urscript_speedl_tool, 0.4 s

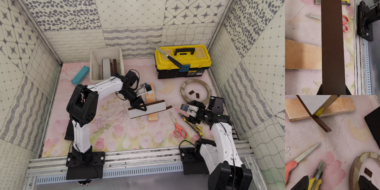R 252 797 387, -47 68 56, 35 -44 83, 71. L 11 807 404, 67 65 -37, 15 -60 -78, 22. Camera 920, 0 85 52, 100 0 0

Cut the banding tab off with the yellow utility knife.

speedl(in_tool([-0.089, -0.030, 0.007, -0.04, -0.10, 0.49]), a=5) # right
rq_move(114) # right
speedl(in_tool([0.029, -0.098, -0.029, 0.34, 0.07, 0.24]), a=5) # left
rq_move(255) # left
